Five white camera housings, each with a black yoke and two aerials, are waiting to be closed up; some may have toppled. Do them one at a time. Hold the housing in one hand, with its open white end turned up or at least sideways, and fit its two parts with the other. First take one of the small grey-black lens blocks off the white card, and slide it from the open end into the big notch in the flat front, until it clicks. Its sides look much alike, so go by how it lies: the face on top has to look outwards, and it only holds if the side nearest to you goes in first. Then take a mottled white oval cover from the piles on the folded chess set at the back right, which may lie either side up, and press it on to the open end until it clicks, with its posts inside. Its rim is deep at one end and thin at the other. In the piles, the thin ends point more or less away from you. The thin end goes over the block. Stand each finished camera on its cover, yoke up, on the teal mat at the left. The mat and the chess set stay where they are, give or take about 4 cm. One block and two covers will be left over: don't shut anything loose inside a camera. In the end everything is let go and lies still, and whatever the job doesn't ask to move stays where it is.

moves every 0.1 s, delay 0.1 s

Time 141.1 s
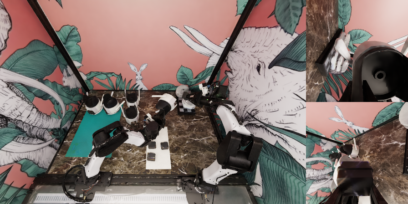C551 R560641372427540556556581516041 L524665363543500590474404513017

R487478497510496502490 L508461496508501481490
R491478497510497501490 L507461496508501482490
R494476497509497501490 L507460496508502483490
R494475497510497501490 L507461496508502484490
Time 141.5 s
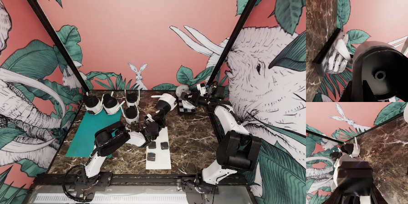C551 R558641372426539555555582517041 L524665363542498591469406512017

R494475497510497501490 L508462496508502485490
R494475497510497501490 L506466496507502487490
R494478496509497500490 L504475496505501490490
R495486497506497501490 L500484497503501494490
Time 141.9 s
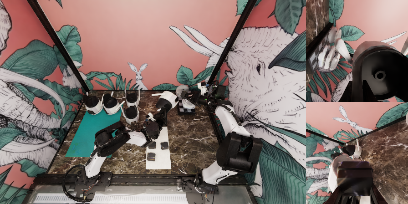C551 R558638372426536557555581521041 L526658362542490590461408508017

R497495499502498501490 L499490499502500496490
R499502500 L499494500
R500504501 L499496500
R500504501 L499498500
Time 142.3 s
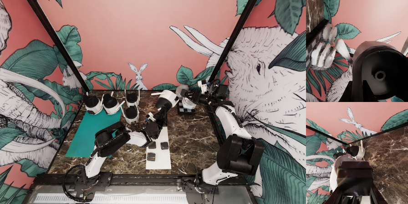C551 R556634371424533557554580526041 L526656362542486590457410506017

R500505501
R501504501
R501504501
R501504501
R501504501
R501504501
R501504501
R501504501
R500502500
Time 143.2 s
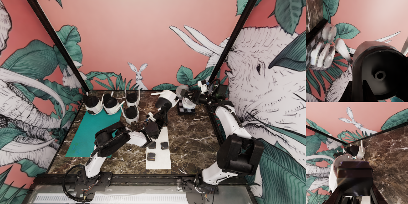C551 R556635371424533556554580526041 L526656362541486590456410506017

R500501500
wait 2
R497500501
R494500501 L499499501
R492500502500500499490 L498499501500499500490
R493500503 L498498501
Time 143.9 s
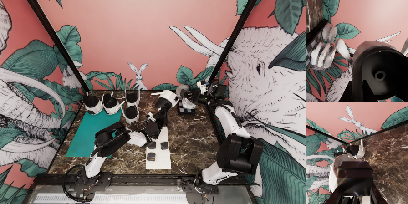C551 R555635371424534555554581525041 L526656362542486590457410506017

R494499504501501498490 L498497500
R494499504 L497497500500498499490
R493498505502501498490 L497496501
R494497505503501498490 L497496501
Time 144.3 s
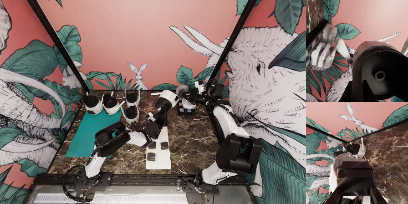C551 R552636371423535554554581525041 L526656362541486590457410506017

R494497505503501498490 L497496501501499498490
R494497505503501498490 L497495500
R493497505503501498490 L497495500501498497490
R494497505503501498490 L497495500501498497490
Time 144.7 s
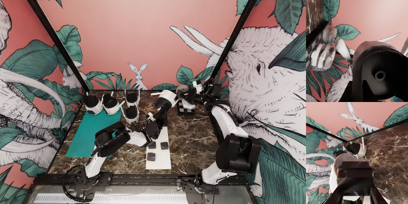C551 R550636372423535553554580525041 L526656362540486590457410506017

R495496504503501499490 L496496501500498498490
R495496504 L497497501
R494496503502500499490 L497498501500498499490
R493496502501500500490 L497499501
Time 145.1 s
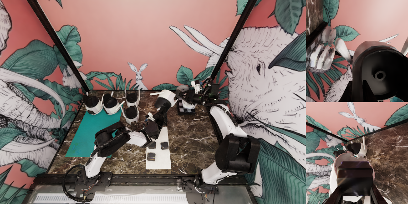C551 R547636372423535553554580526041 L525656362539486591456410505017

R493496502 L497500501499498500490
R495496503
R495496503499501502490 L499501501
R495495503498502503490 L499503501
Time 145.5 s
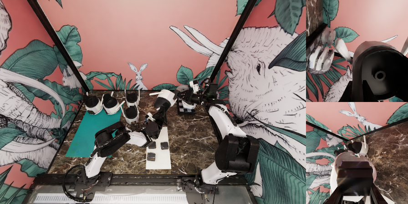C551 R545636371422536552554581525041 L524656363537486592455411504017

R495495502495503505490 L499503501
R495495502493504506490 L499502500499499501490
R494495501492504507490 L499502500
R493496501491504508490 L499502500499498501490
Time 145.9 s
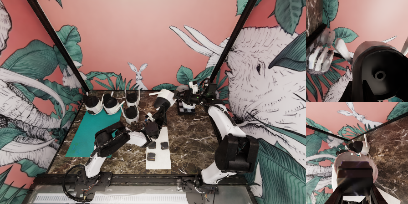C551 R544636371422536551550585517041 L523655363536486592455411504017

R493496501491504508490 L498502500
R493496501490504508490 L498502500500498500490
R492497501492504506490 L499501500
R491497502494503504490 L500499499
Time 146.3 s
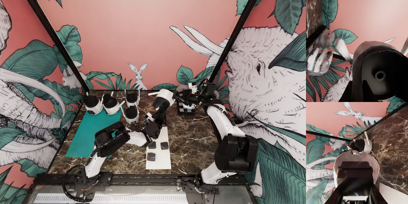C551 R542636371421536550544590506041 L523655363534486593454411503017

R492497503496503503490 L500499499500500499490
R492497502 L500499499500499499490
R492497501500501500490 L498499499
R493498501 L498499500500498499490
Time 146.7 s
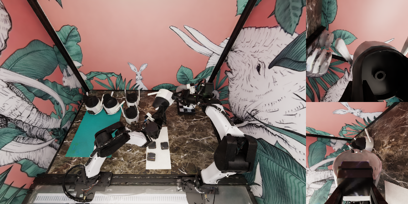C551 R539637370420536549541591499041 L522655363533485593453412502017

R493498500502499499490 L497499500
R493498499 L496499500500497499490
R492498498502498499490 L496499500
R494498499 L497499500
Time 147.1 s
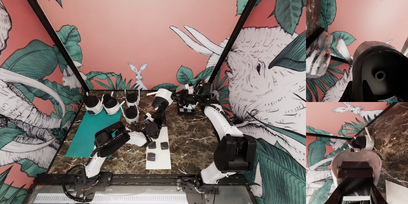C551 R537637370420537548541591499041 L521654364530485594452412501017

R495499499
R496498499
R496498499
R496498499
R496498499
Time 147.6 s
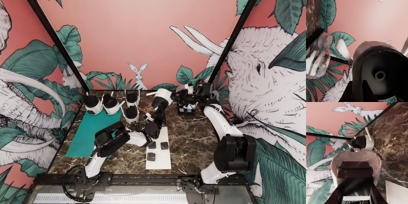C551 R536637370420537548542591499041 L520654364530485594452412501017

R497498499
R497499498
R498499499
R499499499
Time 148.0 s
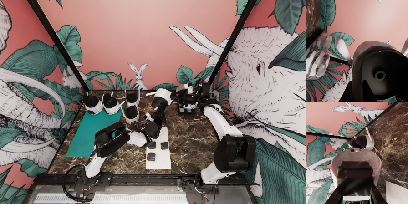C551 R536637370420537548542591500041 L520654364529485594452412501017

hold
hold
hold
hold
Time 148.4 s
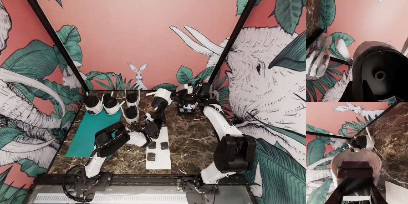C551 R535637370420537547542591501041 L520654363529485594452412501017

hold
R498499498
R497499497500498500490 L500500501500499500490
R496500495499498501490 L500498501500500499490
R494502494498497501490 L500497501
R493503492497496502490 L501496501501500499490
R492505490495495502490 L502495501
R490506488494495502490 L502494501502501499490
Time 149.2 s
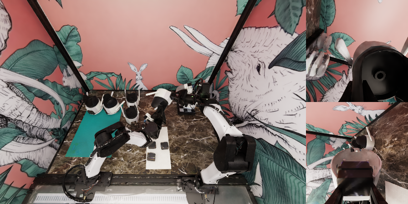C551 R535637370420537547543590502041 L520654364529485595452412500017

R489507486493494503490 L503492501
R488508485492494504490 L503491501502502498490
R488509484492494504490 L505489500502502497490
R486510482491493504490 L505488500503503497490
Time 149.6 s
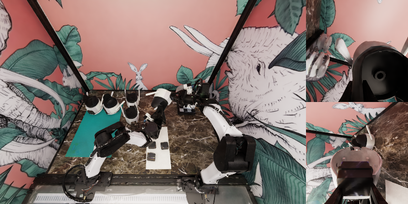C551 R535637369419537546542591501041 L519654364528485595452412500017

R485511481490492504490 L506487500503503497490
R484512479489492505490 L506486500503503497490
R482513477488491505490 L507484500504504497490
R480514475487490506490 L507483500504504496490
R479515473486489506490 L508482500504504496490
R478516471485489506490 L509481499504505496490
R477517469484488507490 L509479499505505496490
R475518467482487507490 L509478499505505496490
R474519465481486508490 L510477499505505495490
R472520462480485508490 L510475499506506495490
R471521461479485508490 L511474499506506495490
R470522459478484509490 L511473499506506495490
R469523456477484510490 L511472499506506495490
R467524454476483510490 L512470499507507494490
R465525452474482510490 L512469499507507494490
R465525451474482511490 L512468499507507494490
R500500500500500500490 L500500500500500500490
hold
R498501498
R497502497
R497502497499499500514
R497502497499499500514
R497502497498499500513
R503501501
R506500503
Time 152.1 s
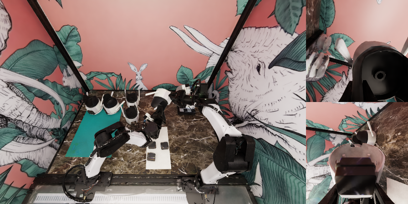C551 R532638367418537543542591501053 L519654364528485595452412500017

R506499504
R517494497
R528488490
R528487489
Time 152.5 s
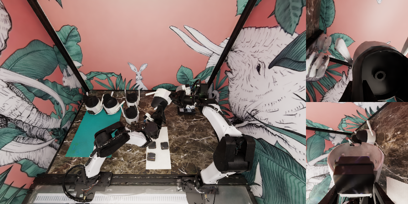C551 R534638367418538542542591500053 L520654364528485595452412500017

R531483484505501498500
R534482481508501497500 L497498501
R539482478511500496500 L497498501
R528486481509499496500 L497499501
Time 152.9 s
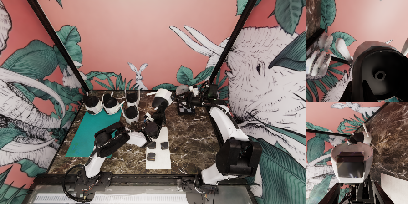C551 R545636364420538546543590500053 L520654363530485594454411501017

R526498483511498493500 L499494500502500503490
R529508486514498489500 L501490498505501507490
R524509488513499490500 L502490498505502508490
R528512491516500487500 L505486497508504513490
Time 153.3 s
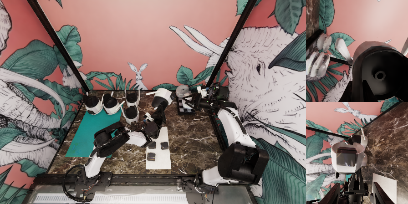C551 R555636360423539550549587509053 L520653363529484594455411499017

R526513493519499485500 L507483495511506518490
R529516496522499481500 L509481493513507523490
R532517500524499479500 L509480492515507525490
R531517502524499477500 L510481492516507526490
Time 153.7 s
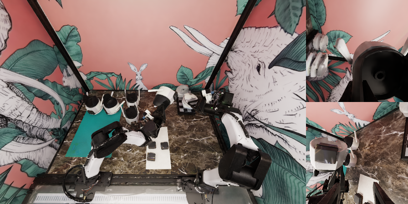C551 R563642357427541555559578520053 L521647362535480592467406492017

R530517504525499475500 L511484491516507527490
R529517504524499474500 L512487490516507528490
R529516505524499474500 L512489490516508528490
R528515506524500473500 L513491490517508528490
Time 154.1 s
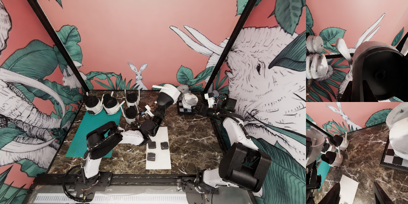C551 R571650357434543562572560535053 L524639360544475586487403478017

R528514506524500473500 L513493490517508528490
R527512507523500473500 L513496489517507528490
R528509508523499472500 L513498488517507528490
R527508509523499472500 L512499488517507528490
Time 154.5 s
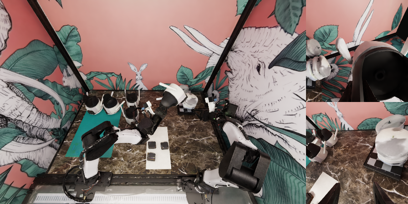C551 R578656358442544569582535546053 L527635357555473579507407463017

R526509509522499472500 L512499488517507527490
R525509509521499473500 L510500490516506525490
R525509510520499473500 L509502490515506523490
R524508511520499474500 L507504492513505520490
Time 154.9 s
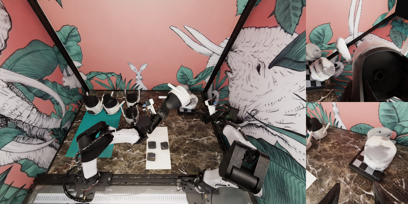C551 R584659359451542576585504553053 L530632353565474571524418448017

R523509511519499474500 L506505493511505517490
R521507512519499475500 L504506495522498527490
R520505513519499475500 L503506497534491537490
R519503514520499475500 L502506498545486546490
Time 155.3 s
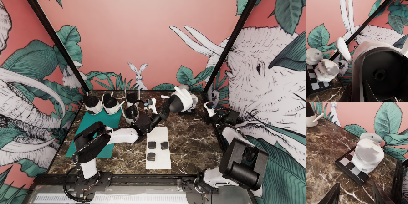C551 R588662361457539582580476554053 L532631351571476566538433436017

R519502514520499475500 L501505499551484550490
R518501514519499475500 L500504499554483552490
R517500514519499475500 L500503499556482553490
R514500514519499475500 L499503500556482553490
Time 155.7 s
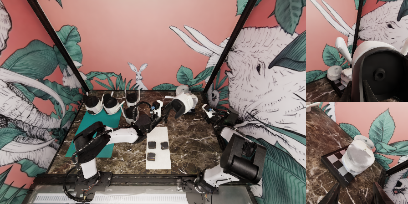C551 R591663365461532586569449551053 L532632350572478565566492425017

R513501513519499476500 L499503500557481553490
R512502513519500476500 L499503500557481553490
R510502512519500475500 L499503501557481553490
R508502512519500475500 L499502501549484546490
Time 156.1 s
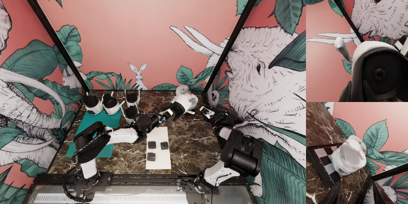C551 R593664368464525590553427542053 L533633350572478566562561451017

R508502511519500475500 L499502500541487539490
R506502510519501475500 L499502500527491526490
R504503509519501475500 L499502500516495516490
R502503507518502475500 L499501500508498508490
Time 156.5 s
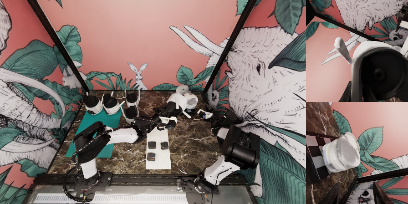C551 R595666371467518593533410529053 L533634350572479566538591486017

R502503506518502475500 L499501500504499504490
R502502504517503476500 L498501500502500502490
R502502504517503478500
R502501502514504481500
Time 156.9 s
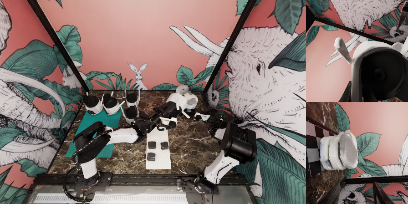C551 R594668372468510594511402515053 L533634350572480566534594491017

R502500502512504484500
R503499501509504490500
R504499501506504494500
R504501501503503498500
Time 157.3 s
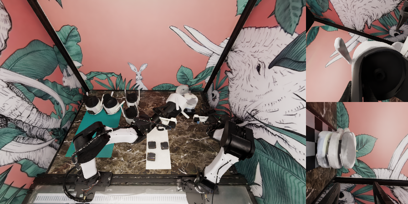C551 R593668373469505595496400504053 L533634350573480566533594492017

R504502500501503500500
R504503500500503500500
R503503501500503501500
R503504500500503501500
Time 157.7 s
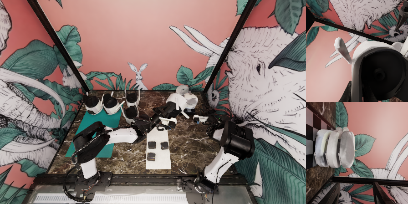C551 R594667373470503595494400502053 L533635350573480565533594492017

R503503500
hold
hold
hold
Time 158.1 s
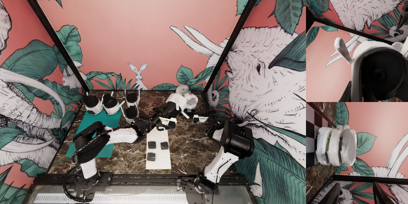C551 R594668373472503596494400502053 L533635350573480565533594492017

hold
hold
R506507508499500503481
R511513515499501505481
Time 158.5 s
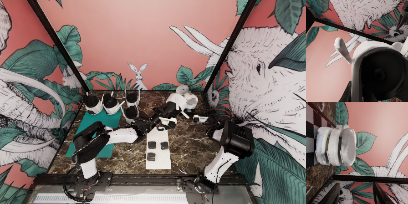C551 R595668373472503596495400502049 L533635350573480565533594492017

R512512515500501504489
R507504519
R502495520
R500491522503500500500
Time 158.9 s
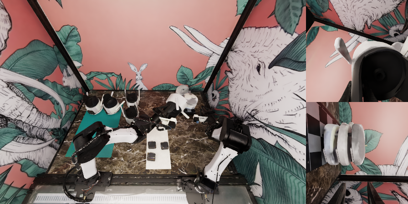C551 R597674377473505596500400505035 L533635350573480565533594492017

R498495520
R499498516
R501500511
R501501510
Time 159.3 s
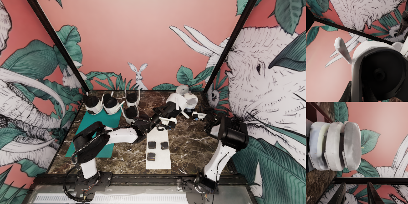C551 R596672382472502596500400502035 L533634350573480565534594492017

R500501511
R499501513
R499501513
R500501511
